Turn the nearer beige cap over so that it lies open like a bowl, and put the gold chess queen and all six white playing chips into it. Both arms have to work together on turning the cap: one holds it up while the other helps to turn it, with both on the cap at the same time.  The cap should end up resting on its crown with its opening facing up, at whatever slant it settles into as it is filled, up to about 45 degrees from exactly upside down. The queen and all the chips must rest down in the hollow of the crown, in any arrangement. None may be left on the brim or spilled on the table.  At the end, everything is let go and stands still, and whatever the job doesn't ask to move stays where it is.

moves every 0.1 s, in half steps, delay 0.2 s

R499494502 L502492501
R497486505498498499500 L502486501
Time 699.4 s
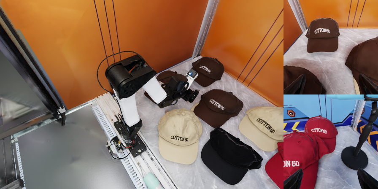C550 R655645254588531537539501408091 L564649390569534564566506425091

R484470521492492497500 L504468505
R474450536488486492500 L506444509500500500500
R452430562480474487500 L507418514500500500500
R438422576473468482500 L507406519499498502500
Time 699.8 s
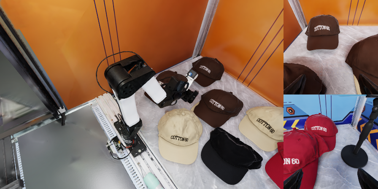C550 R653644255586533539541499409091 L563649389568537563566506425091

R415432585463460480500 L492416519493498507500
R402444586455456477500 L482432517488498514500
R385464590449450471500 L471454515485498519500
R374476592447446465500 L471466512482498519500
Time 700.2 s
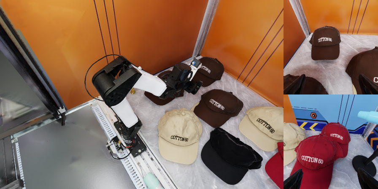C550 R640632270579530554560484421091 L563634393567536565568506427091

R361490590447440457500 L466474508481498521500
R354492590448438451500 L463472509480498520500
R343488581453436445500 L456464505481498518500
R335484575459434439500 L452458500482498517500
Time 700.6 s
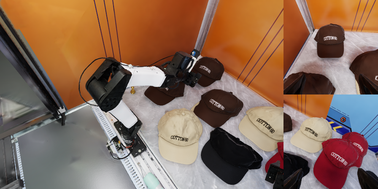C550 R616633286562535571577457454091 L558630396561548563569506428091

R330486560464434435500 L448456492480498516500
R329490548468436433500 L447456486480498516500
R333494531472438434500 L444458482478498514500
R337494522478440432500 L443460477478498514500
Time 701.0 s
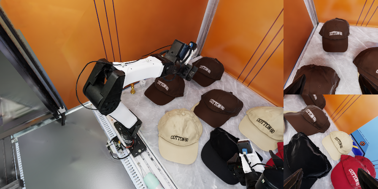C550 R585633297539536585572430496091 L551624398555558560572505430091

R349502510483444436500 L444464472480498513500
R356512503488448439500 L447464467481498511500
R374524498493454445500 L452468468483498508500
R386528494500458452500 L456468469486500507500
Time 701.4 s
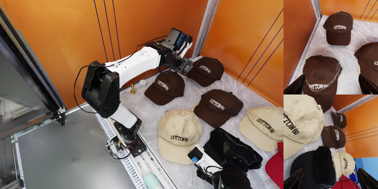C550 R558637298519539590543414528091 L543619396549567556573503432091

R412538492505468460500 L467474473489500505500
R431546488507474468500 L477476477492500502500
R459546492507486478500 L487480484
R481538497511492488500 L491480492
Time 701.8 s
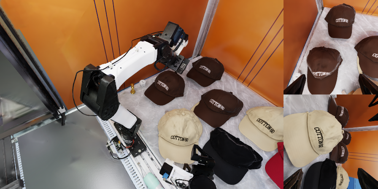C550 R541646296506540591516409539091 L538617393545573552574501433091

R494528501512498496500 L496476495
R500522500513500499500 L499472497503502495500
R499510502513500502500 L499472497506502494500
R497500501512500503500 L501470498506502494500
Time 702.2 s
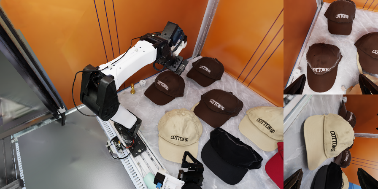C550 R539655295505541591509409540091 L537618392544575550574501433091

R496492502511500502500 L500472500506502494500
R496488502509502501500 L500472500506502494500
R496490502507502500500 L500472500504502493500
R497494501 L500472500504500493500
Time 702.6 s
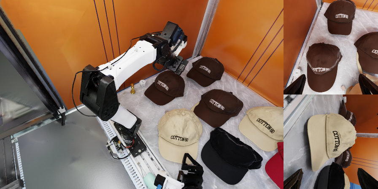C550 R539656295505538592510408537091 L537617392544575550574501433091

R497496501 L500472500504500493500
L501472498506500494500
L501472498506500494500
L501472498506500494500
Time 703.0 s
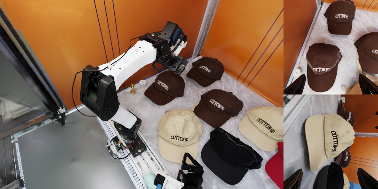C550 R539656295505537593511407536091 L537617392544575550574501433091

L500474500506500494500
L500474500505500496500
L500476500505500496500
L502478501
L500482500
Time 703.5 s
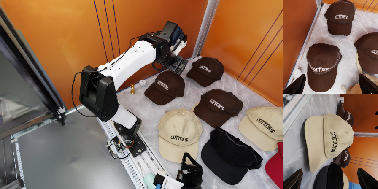C550 R539655295506535593511407535091 L537616392545574550574501433091

L500482500
L500482500
L500482500
L502482501
L500484500
L500488500
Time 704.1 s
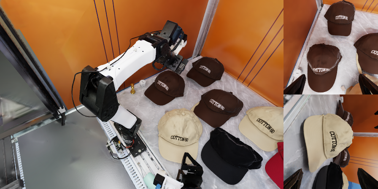C550 R539655295506535593510407534091 L537616392545574550574501433091

L500494500
L500496500
L500494500
L500496500
L500496500
L500496500
R498508503 L500496500
R494512508 L500496500
R489520517 L500496500
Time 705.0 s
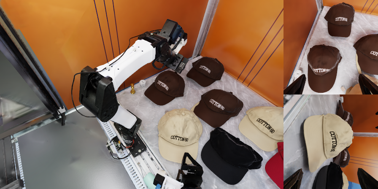C550 R539655295506535593510407535091 L537615392546573551574501433091

R483520525 L500496500
R478514533505498503500 L500496500
R475502541510498507500
R479488546513498509500
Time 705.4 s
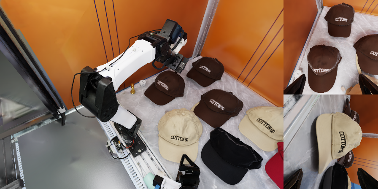C550 R538664296507540591507408540091 L537614392546573551574501433091

R485488545510498507500
R491490547509498504500
R495492552508498503500
R497492551508498503500
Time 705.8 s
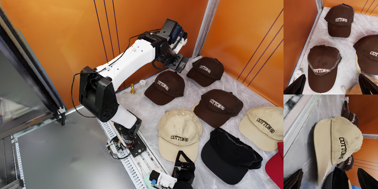C550 R536663301506536593509407535090 L537614392546572551574501433091

R500494548508498503500
R500494533506498502500
R498492525
R497490515504496501476
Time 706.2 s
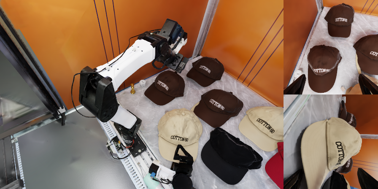C550 R536663307507532594509406531090 L537614392546573551574501433091

R497486512504496501476
R496484509507498500464
R496480509510498499477
R494476508513498499466
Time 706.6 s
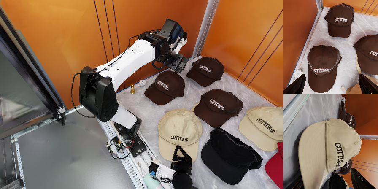C550 R535663307506532595508405531057 L537614392546573551574501433091

R496476507514496497477
R499478504514498497465
R499480504511498498477
R499480504508498498492
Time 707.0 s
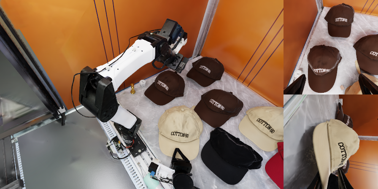C550 R535661308505528596506404528008 L537614392546573551574501433091

R503480502
R514464497506498502500 L502502504499498497500
R523446494507496504500 L504502508500494493500
R536418485509494508497 L511506519498486484500
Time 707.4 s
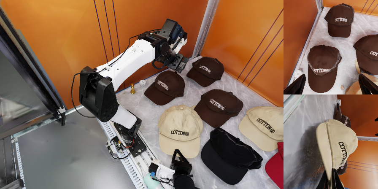C550 R535661307505526596504404526004 L537614392546573551574501433091

R546396485512492511497 L517512528499478476500
R555380482514490514497 L523522537496470466500
R558378478513488513497 L526530541494464458500
R564378475510486521497 L526526548494458448500
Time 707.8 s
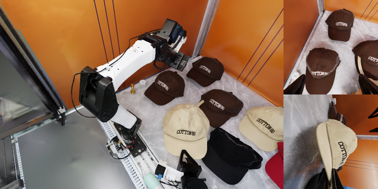C550 R543648304503523597508403522004 L539615394548569554579493439091

R567378475507482529497 L528520552495452439500
R570384477504482541497 L527514554494450429494
R568388480501480553497 L525508553494448419494
R559392491502478566497 L522502546492450411490
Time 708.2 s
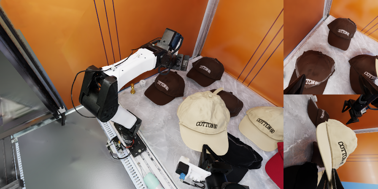C550 R558628300501514599519403514004 L542620399551560561586471457089

R553386497504478577497 L520498539492452406493
R539396502504478584497 L531490515489462401490
R532404507504480589497 L542484494488470399493
R529406510506482593497 L560480456484488398490
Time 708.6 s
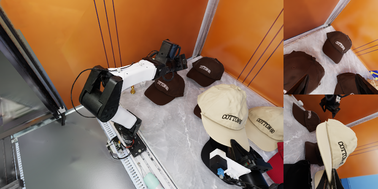C550 R572615300495513599549414513004 L545625404555544571575437481076

R533410515505486594497 L569478433479498397494
R539412517506488595497 L567476405474510401490
R541410515506490595497 L567470388470518404493
R542406513509492592497 L558468368466528413500
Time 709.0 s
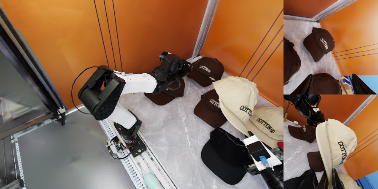C550 R580606303489509599581444514004 L556627393570525567540409491065

R542400513512492587497 L551468358465534419500
R538398511512492580497 L538472355465538434500
R537400510514494574497 L528474356465542444500
R532406507514494562497 L520480365470540458500
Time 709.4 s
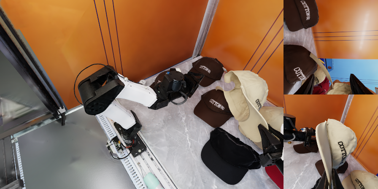C550 R589600306488505599598485513004 L567625369587506548505400504061

R527414503514494555497 L514486370477540470500
R521424502514496540497 L509494386483536482500
R513430499513496528497 L505502402491530489500
R507436497514496514497 L500508431495522497500
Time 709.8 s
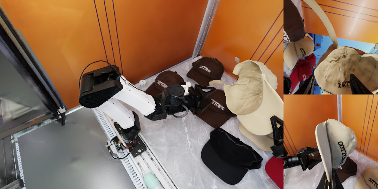C550 R594594308488501599599512512004 L572621348596496528491402517061

R503440495514496504497 L496514452498514499500
R504446493514496500497 L494518477499506502500
R502448494514498497497 L492518490
R502448494515498496497 L491520499
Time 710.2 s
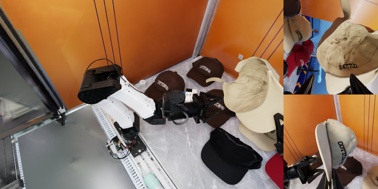C550 R595592308488500599596524512004 L573620336599493515490403521061

R502448494513498494497 L493520500
R502446494514498493497 L493520500
R502448494514498493497 L493520500
R502448494514498493497 L493520500
